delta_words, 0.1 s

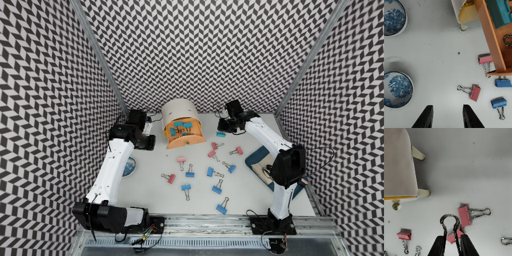R 157 701 559, -33 84 43, 94 34 6, 19. L -213 628 404, 3 92 40, 100 1 -10, 31. Camera 880, -1 78 63, 100 1 0

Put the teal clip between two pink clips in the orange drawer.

R left 48 up 65 near 3 tipaway 7 ccw 3 tipleft 8 close 15 L right 2 up 5 near 2 tipaway 1 tipright 1 open 1
